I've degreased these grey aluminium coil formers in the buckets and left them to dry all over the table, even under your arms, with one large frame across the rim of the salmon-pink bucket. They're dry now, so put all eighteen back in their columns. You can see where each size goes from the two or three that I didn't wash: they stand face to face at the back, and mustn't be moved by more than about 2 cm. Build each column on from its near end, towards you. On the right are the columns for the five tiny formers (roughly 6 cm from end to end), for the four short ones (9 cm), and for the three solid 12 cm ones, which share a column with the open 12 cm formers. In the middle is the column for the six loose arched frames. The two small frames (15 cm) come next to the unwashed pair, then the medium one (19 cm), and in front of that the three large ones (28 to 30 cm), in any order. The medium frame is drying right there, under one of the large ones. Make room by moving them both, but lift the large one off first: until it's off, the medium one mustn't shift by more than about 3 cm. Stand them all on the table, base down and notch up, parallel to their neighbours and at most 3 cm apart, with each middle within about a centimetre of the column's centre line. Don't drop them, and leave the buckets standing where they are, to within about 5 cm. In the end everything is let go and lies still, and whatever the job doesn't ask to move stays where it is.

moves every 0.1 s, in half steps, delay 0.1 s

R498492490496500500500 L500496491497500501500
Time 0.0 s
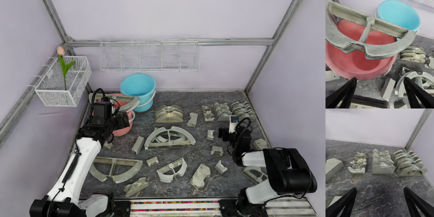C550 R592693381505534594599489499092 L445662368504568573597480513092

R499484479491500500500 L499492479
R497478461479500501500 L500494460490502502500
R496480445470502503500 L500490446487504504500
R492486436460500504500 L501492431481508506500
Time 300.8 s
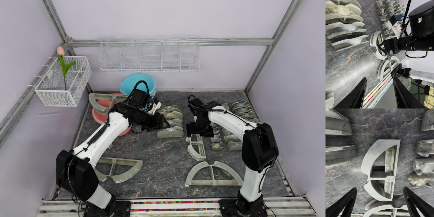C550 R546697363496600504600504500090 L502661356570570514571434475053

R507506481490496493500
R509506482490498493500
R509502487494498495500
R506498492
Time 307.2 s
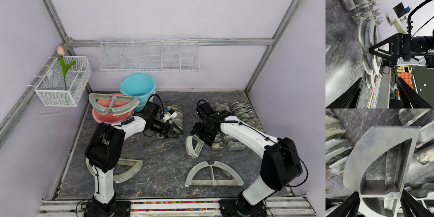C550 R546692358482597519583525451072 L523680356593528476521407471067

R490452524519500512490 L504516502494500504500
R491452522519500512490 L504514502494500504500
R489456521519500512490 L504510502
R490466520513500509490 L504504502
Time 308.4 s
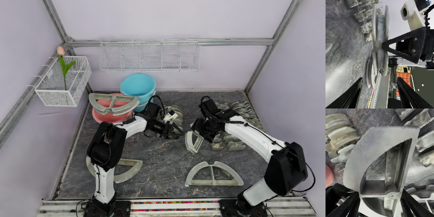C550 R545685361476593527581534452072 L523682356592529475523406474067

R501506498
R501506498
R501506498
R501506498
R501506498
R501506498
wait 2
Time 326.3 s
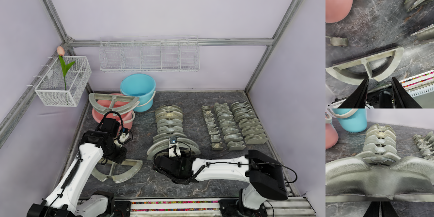C550 R512690342495557582599494510005 L449684329510598518593497464046

R486452533523510516496 L477514493494492513500
R487452531523510516496 L481512493495494511500
R489454530522510513496 L486510493496496509500
R492456525521510511496 L491506496497498505500
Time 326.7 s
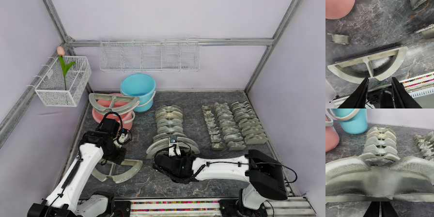C550 R512689342494556583600496509005 L448685329506598517594500466046

R494460521520510510496 L497504496
R496464516517508506496
R496472512513506504496
R498480508507504504496
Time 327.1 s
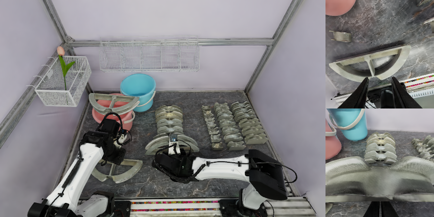C550 R511686345495550586600500506005 L446686328503599516595502468046

R500490504
hold
hold
hold
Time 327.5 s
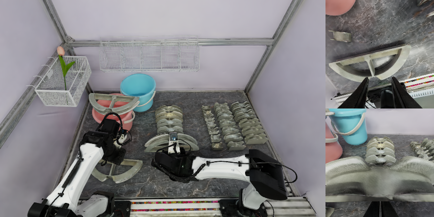C550 R511684346495547588600501505005 L446686328503599516595502468046

hold
R494520504498500504496
R487540512499500506496
R487560518499500506496
R491574518
R496574512
R498566508497494501496
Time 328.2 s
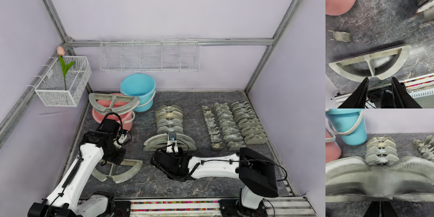C550 R509688349496546589600504503005 L446686328503599516595502468046

R495548502496494503496
R498540499496494503496
R500538496495494502496
R504542496494496499496
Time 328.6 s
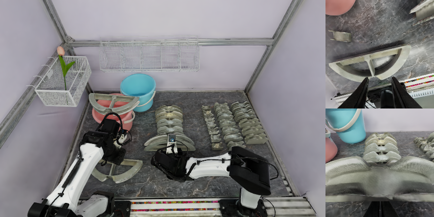C550 R509694351496545589600504502005 L446686328503599516595502468046

R510546494491496496496
R512548495492496494496
R513546493492496494496
R511544492491496496496
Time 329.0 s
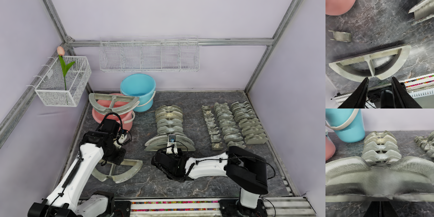C550 R509696352497545589600503502005 L446686328503599516595502468046

R509538491491496496496
R507532490492496498496
R507530490492496498496
R505530489492496498496
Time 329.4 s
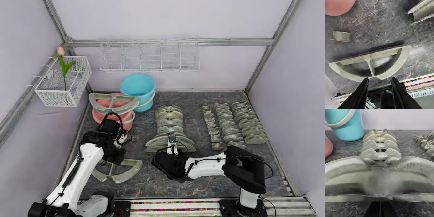C550 R510698352498545589600502502005 L446686328503599516595502468046

R505530489492496498496
R504528491492496498496
R502520492494496499496
R500510496
